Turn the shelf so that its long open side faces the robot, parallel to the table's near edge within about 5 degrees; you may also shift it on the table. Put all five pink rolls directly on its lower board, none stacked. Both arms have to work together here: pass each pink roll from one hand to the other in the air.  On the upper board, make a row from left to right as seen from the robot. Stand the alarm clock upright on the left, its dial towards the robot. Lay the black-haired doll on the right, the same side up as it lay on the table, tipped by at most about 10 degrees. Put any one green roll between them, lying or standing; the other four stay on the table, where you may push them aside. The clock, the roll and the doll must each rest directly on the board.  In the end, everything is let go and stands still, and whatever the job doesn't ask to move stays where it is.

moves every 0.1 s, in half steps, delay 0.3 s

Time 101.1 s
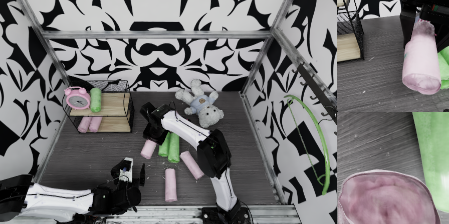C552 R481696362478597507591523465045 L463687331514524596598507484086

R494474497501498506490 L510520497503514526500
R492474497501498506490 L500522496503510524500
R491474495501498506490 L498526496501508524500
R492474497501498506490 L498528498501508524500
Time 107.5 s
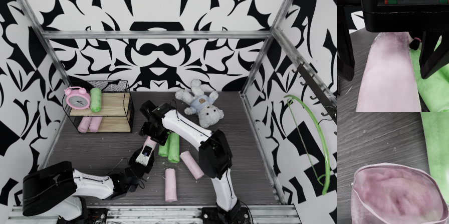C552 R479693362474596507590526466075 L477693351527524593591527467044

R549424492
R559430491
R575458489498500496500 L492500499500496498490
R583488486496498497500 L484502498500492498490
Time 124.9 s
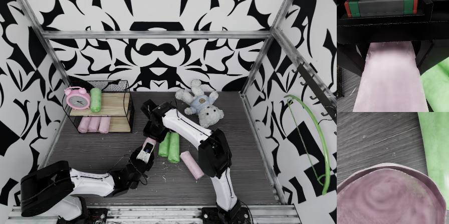C552 R480693364475597507590526466037 L477692353524527593590530468040

R496506498498498500533 L507484505503500494490
R496506498 L504488503503500494490
R496506498 L502490504
R496506500 L500490504
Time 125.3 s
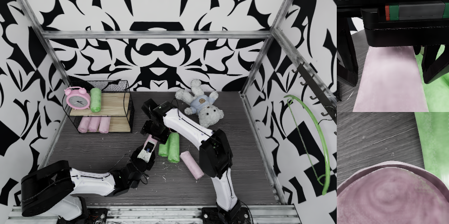C552 R481693364475596507590526465075 L478691354526526593590529467040

R496506502 L500492504
R496506502 L498492502
R496504502 L498492502
R502482500 L498494502
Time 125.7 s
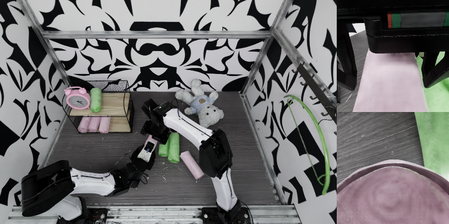C552 R481693363475596507590526465076 L479690354527525593590528467040

R508460497 L500494502
R528444495 L498492502
R549438492 L498494502
R561442489 L498494502
R578464493 L492496501502494496490
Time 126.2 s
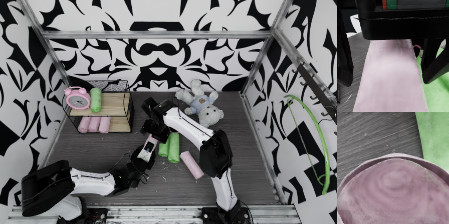C552 R481689363474596507590527466076 L479690354527525593590528467040

R586490492500496496500 L484498498502490496490
R593516487497492494500 L475500497501488494490
R569524490497492494500 L475500497501488494490
R561530487499480492494 L453506492501478490490
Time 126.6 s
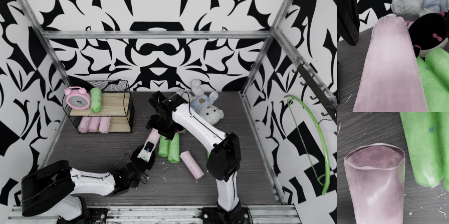C552 R490679362473596509590528466076 L479690354527525593590528467040

R560532481501468492494 L432512486500468486490
R558532477501466490500 L428514485500468486490
R558528477503460490500 L415510482502460480490
R551528476503454488500 L405512479501456478490
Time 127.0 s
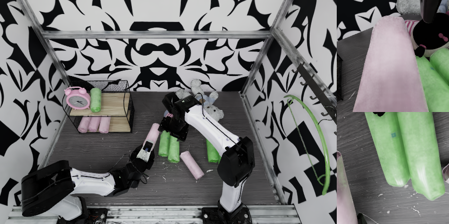C552 R502680359476597506592525469072 L476691354522525594592526471040

R538528479501462490500 L417510482502462482490
R538530477501460488500 L409516481500458484490
R541532471500458484500 L403518478500454482490
R537530475500466486500 L415518478501462488490
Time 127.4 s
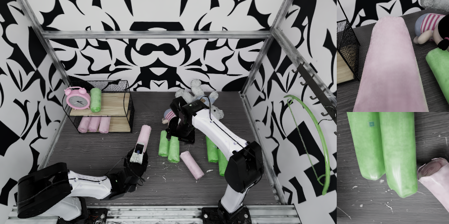C552 R510683354479598503597521486070 L466693352510524597597518486040

R538528477500466486500 L405522483501462488490
R540528477500464486500 L396526488501462490490
R540530477500466484500 L396526490501464490490
R542530477500466484500 L397522512501474494490
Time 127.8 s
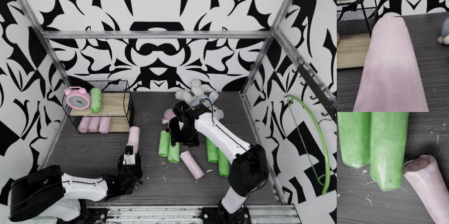C552 R515685350483599500598517504070 L457694350496524597600508502040

R542528477500464484500 L405520534502486496490
R541530475500464484500 L413518549502498498490
R532524484499474488500 L456506536504508498490
R531524486499476488500 L480500539504518498490
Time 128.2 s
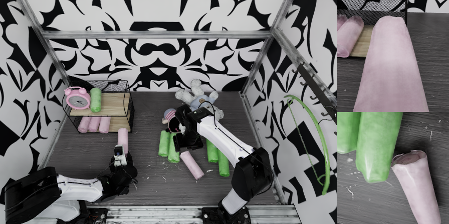C552 R519688346488599499597512521070 L443698351484526595599503516040

R531524486499476488500 L489498540504524498490
R532526482499476488500 L477502543502520500490
R528522484499480490500 L482504534502520502490
R523520489499484490500 L497504527502522502490
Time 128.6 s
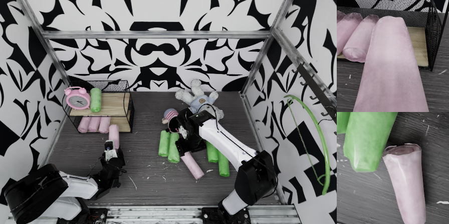C552 R522689343492600498594508534070 L433701359482526595598501518040

R520518496499488492500 L504500514502518500490
R518518496497490492500 L503498510504516500490
R516518496497492492500 L499498508504512500490
R515518494497494492500 L493502509502510500490
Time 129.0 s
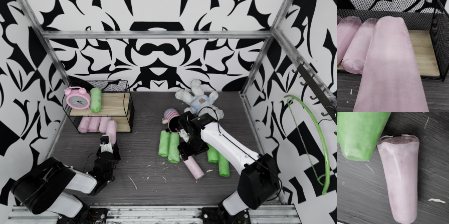C552 R525690340495600498590505543070 L428702365487527595599502513040

R515518494497494492500 L493502507502508500490
R515518494499494494500 L495498509502508500490
R515518494499494494500 L495498509502508500490
R513518494497494494500 L495498509502506500490
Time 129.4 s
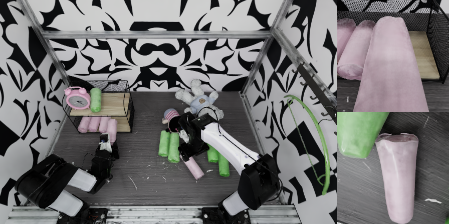C552 R526691340496600498588504547070 L427702368492527596600501508040

R512516497497496494500 L499496506504506498490
R510516499497498494500 L502494504504504498490
R510516499497500494500 L504490502
R510516499 L502488500
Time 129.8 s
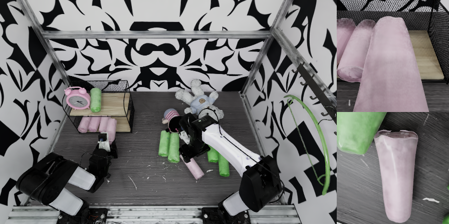C552 R527691339497600499587503549070 L426703369494527596600502506040

R510516499 L502488500
R508516499 L502488500
R508516499 L502488500
R508514499 L502488500
